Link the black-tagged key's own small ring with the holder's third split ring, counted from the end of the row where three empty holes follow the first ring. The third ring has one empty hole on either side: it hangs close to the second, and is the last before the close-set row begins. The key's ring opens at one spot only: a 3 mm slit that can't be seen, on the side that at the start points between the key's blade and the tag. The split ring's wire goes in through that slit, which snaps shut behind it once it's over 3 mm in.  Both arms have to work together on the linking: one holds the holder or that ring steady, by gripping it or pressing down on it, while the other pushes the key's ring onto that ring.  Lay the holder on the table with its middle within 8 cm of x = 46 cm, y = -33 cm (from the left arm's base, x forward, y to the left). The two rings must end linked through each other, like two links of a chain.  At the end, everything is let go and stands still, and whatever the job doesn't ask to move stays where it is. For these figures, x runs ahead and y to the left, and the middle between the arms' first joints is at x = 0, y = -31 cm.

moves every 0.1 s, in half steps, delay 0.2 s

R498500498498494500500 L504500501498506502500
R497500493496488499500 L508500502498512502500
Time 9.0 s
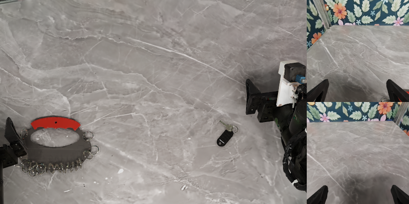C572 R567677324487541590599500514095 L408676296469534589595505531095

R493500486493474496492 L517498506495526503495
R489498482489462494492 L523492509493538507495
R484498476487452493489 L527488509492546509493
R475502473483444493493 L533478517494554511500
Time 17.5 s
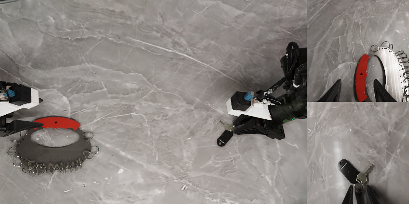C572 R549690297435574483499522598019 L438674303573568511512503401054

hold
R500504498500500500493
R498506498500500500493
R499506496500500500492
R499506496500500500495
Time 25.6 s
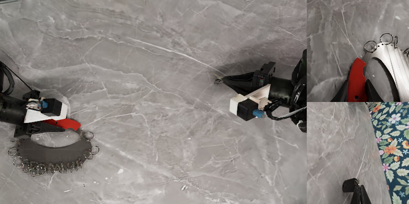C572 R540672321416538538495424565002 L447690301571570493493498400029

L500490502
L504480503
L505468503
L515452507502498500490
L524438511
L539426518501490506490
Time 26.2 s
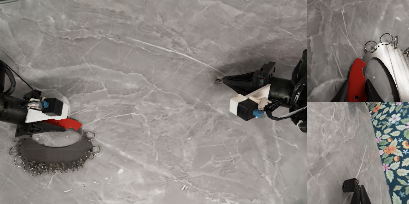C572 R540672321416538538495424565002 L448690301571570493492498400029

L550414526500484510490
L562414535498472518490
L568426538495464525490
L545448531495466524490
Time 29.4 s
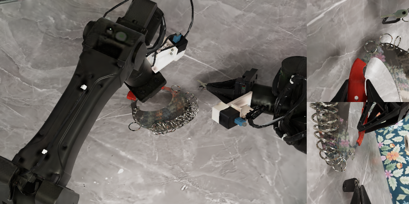C572 R531674318415538537494424565002 L499672318524597507560491421029

R501506496
R500500500
hold
hold
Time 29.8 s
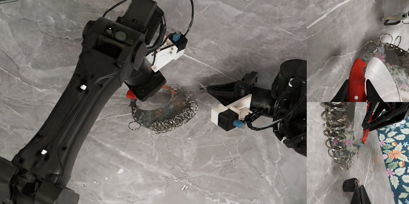C572 R532676317416539537494425566002 L498672318523597508560492421029

L502494500
L502490502
L502490502
L502490500
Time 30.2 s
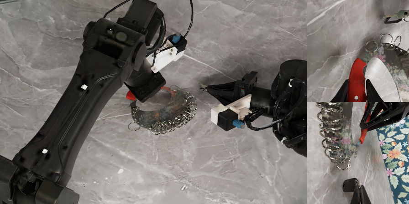C572 R532676317416539538494425565002 L498673318523597507560491421029

L502490500
L502490500
L502490500
L502492500
L502492500
L502492500
L502492500
L502492500
L502494500
L502496500
hold
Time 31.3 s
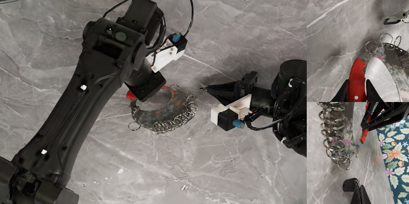C572 R532676317416539538494425565002 L498672318523597507560491421029

hold
R498500500
R496502499
R493508496
R489512496
R493514496
R494518499
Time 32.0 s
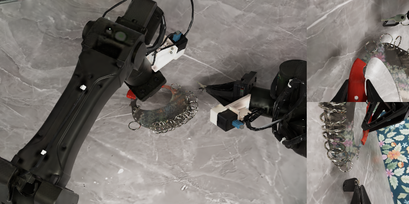C572 R531675317416538538494424565002 L499671318524597508560492421029

R494524499
R493526496
R493526494496504497498
R496520497496504497498
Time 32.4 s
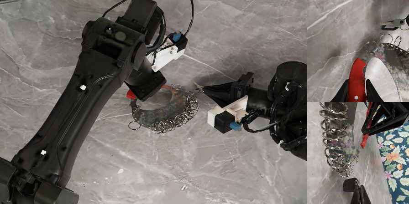C572 R529675316415537537494423564002 L499671318524597508560492421029

R498518500
R502518502
R504518503
R504518503
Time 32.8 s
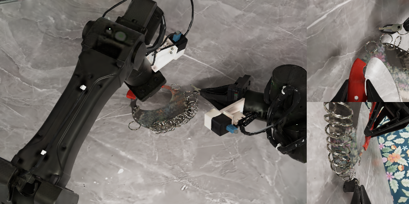C572 R528676315415537537494423564002 L498671318524597508560491421029

R504518503
R502516500
R502510500
R500506500
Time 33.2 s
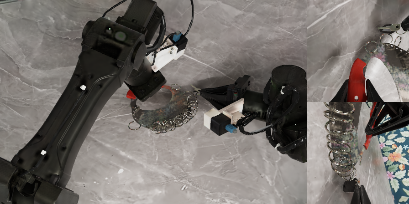C572 R528677315416538538494424565002 L498671318524597508560491421029

hold
hold
hold
hold
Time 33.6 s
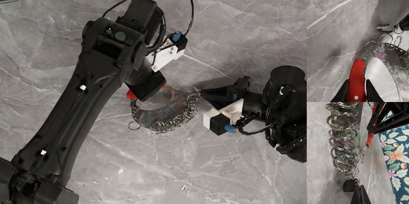C572 R528678316416539538494424565002 L498671318524597508560491421029

R500498498
R498498498
R499496496
R497496495
R496494497
R495494497
R493494496
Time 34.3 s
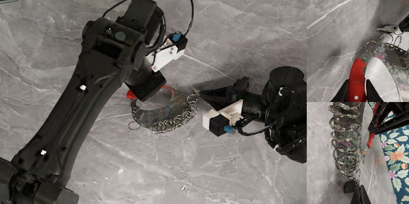C572 R528678315416539538494425566002 L498671318524597508560491421029

R493492494
R493494494
R493494494 L501500504
R491494492 L501500504
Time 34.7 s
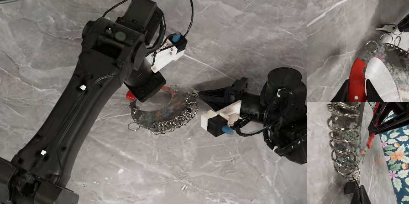C572 R527679315416540538494425566002 L498672318523597507560491421029

R491494492 L501500504
R493494493 L501500504
R493492493 L501500504
R494492491 L501500504
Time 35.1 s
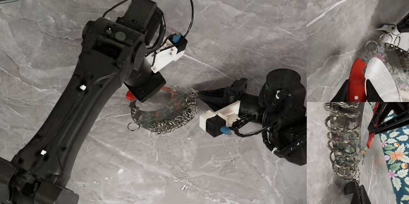C572 R527679315417540539495424565002 L498672318523597507560491420029

R494492491 L501500504
R494492491 L501500504
R493492493 L501500504
R495494493 L501500504
R495494493
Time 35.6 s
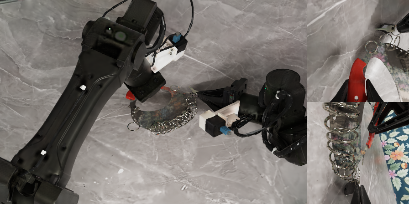C572 R527679315417540539495424565002 L498672318523597507560491420029

R501496496
R501498496
hold
hold
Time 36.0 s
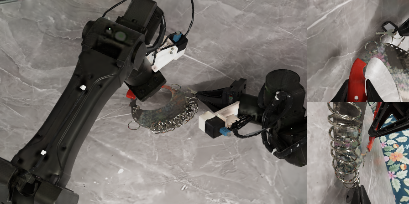C572 R526678314417539539495424565002 L498671318524597508560492420029

R500504498
R500504498
R502504498
R502504498
R502504500
R502504500
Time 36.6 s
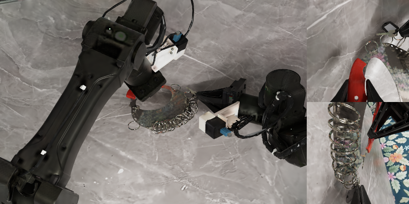C572 R526677314416538538494424564002 L498671318524597508560492420029

R502504500
R502504500
hold
hold
hold
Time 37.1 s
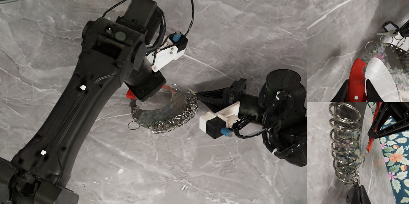C572 R526677314416539538494424565002 L498671318524597508560492420029

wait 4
R504500503
R505500505
R509498508
R509496508
R508492510
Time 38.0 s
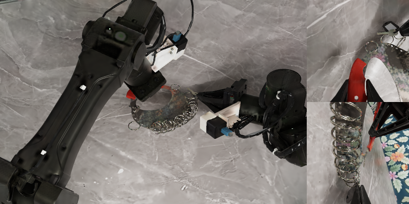C572 R527678314416540538494425566002 L498671318524597508560491421029

R508490512506500501498
R505488513508500502498 L497502495
R503486515508500502498 L495502495
R501486515508500502498 L495502495
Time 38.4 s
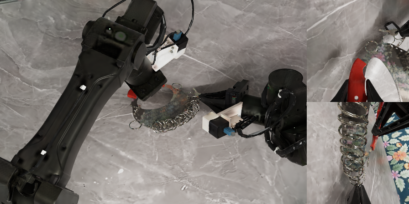C572 R528679313416541536494427568002 L499671319525596508560491421029

R501484515510500502498 L495502497
R501484516510500502498 L496500497
R501484516510500502498 L496500497
R501484516510502502498 L496500497
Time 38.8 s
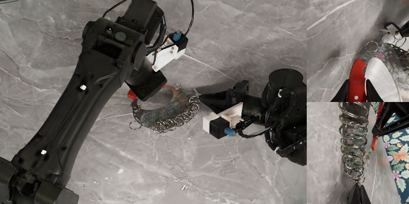C572 R528679313416541536494427568002 L499672318525597508560491421029

R499484516510502502498 L496500497
R497486514508502502498 L496500497
R497486514508502502498 L496500497
R498488512506502501498
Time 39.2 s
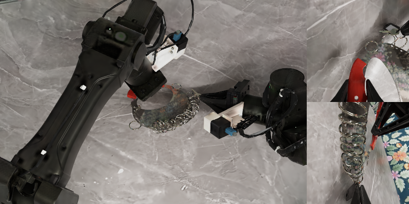C572 R528679313416540536494427568002 L499671319525597508560491421029

R501496506
R502506498
R503508496
R503508496
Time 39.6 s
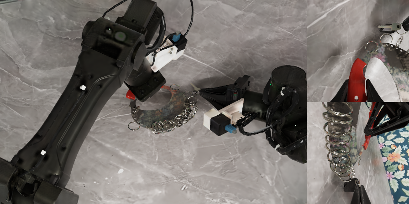C572 R528676315415537538495423564002 L498672318523597508561492421029

R505508497
R505508497
R503508496
R503508496
R503506496
R503506496
